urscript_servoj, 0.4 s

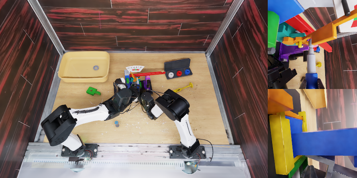R joints 41 126 43 71 11 -77, 395 1 51, 85 49 -20, 26 -7 96, 0. L joints -53 90 46 23 -20 -74, 323 -22 179, 80 -49 -33, 5 -50 87, 15. Camera -137 -15 981, 49 2 -87, 2 -100 -1
servoj([0.7148, 2.1920, 0.7518, 1.2388, 0.1934, -1.3418]) # right
rq_move(255) # right
servoj([-0.9285, 1.5651, 0.8059, 0.4066, -0.3496, -1.2893]) # left
rq_move(214) # left

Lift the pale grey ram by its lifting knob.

servoj([0.7146, 2.1894, 0.7478, 1.2295, 0.1940, -1.3310]) # right
rq_move(255) # left
